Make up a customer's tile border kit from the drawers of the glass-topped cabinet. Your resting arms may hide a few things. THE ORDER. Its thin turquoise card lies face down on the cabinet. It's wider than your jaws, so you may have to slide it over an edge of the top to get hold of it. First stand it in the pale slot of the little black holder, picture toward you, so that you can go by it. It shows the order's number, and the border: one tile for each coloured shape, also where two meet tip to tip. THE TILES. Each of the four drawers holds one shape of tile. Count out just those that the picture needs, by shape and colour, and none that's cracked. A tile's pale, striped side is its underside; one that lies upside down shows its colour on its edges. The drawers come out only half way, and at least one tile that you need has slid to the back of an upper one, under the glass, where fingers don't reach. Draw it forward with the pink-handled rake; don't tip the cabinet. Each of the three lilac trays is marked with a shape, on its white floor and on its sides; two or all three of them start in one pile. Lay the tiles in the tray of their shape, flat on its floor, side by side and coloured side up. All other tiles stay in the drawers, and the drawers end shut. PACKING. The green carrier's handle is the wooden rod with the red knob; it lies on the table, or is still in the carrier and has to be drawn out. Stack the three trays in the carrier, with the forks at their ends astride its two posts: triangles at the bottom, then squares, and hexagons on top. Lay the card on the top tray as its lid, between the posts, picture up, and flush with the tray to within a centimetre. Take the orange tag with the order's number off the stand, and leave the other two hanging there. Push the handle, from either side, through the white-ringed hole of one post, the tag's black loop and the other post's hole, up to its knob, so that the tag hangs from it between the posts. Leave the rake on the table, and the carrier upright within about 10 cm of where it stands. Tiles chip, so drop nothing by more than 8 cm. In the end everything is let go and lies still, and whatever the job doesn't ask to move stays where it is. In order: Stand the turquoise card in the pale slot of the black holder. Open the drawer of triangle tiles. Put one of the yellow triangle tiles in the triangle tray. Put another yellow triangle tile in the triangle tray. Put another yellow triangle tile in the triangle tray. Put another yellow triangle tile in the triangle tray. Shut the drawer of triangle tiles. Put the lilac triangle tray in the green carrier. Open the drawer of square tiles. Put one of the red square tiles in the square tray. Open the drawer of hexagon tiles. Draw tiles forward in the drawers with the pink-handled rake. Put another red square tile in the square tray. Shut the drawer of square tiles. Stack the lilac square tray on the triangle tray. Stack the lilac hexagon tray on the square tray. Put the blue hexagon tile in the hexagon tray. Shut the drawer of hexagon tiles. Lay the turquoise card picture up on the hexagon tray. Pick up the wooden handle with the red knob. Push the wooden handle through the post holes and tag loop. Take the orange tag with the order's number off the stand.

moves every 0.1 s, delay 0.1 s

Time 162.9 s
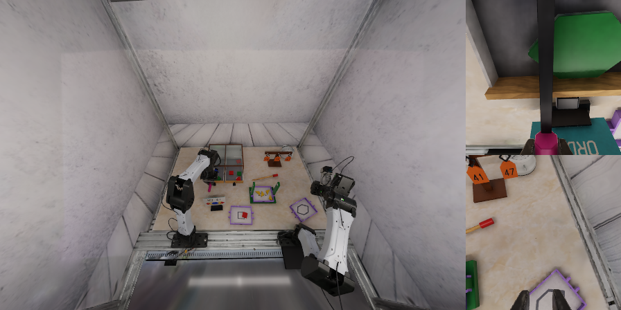C549 R614664336519570568597499475021 L463695352498599484600501495016

L501494496
L501498498
hold
hold
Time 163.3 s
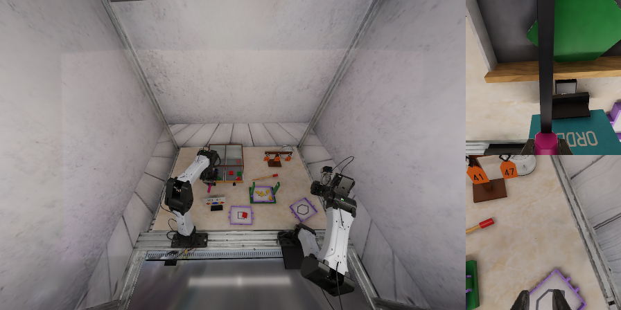C549 R614664336519570568597499475021 L464694351498599484600501494016

L500501502
L500501502
L500501502
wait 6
R491500510494497503500 L500497503
R482501520488495505500 L500493504
R467502535480493507506 L500482504
R459505541475495508506 L500472503
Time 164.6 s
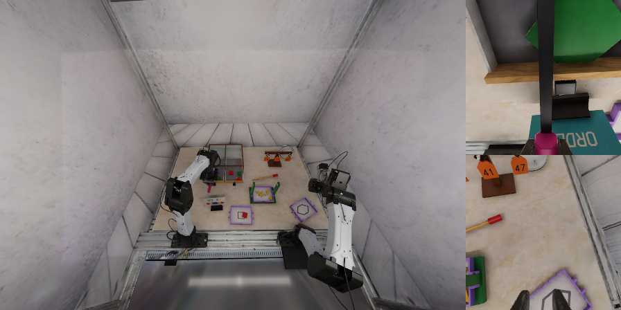C549 R608664343509577563599501484023 L464693352499599485600500494016

R453507539476498506508 L499473500
R452509533479501504505 L498480496497500502490
R449508523486502502507 L485490486496494502490
R447504521492503501505 L474494479497489501490
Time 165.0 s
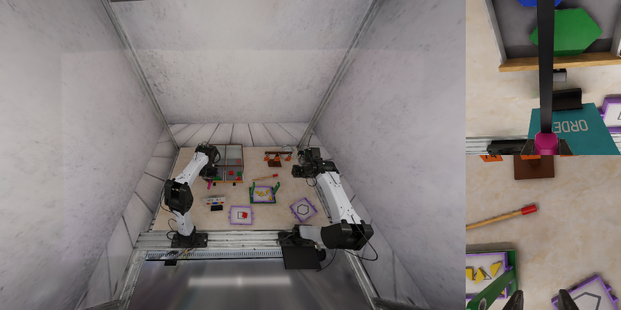C549 R588667359498590543600504494032 L464685353499599487600500494016

R444507518498502500507 L458498469498480502490
R442509517501502500505 L446496465501472502490
R441510515504502501507 L445505467501467504490
R439509518507503502505 L448517471500464506490
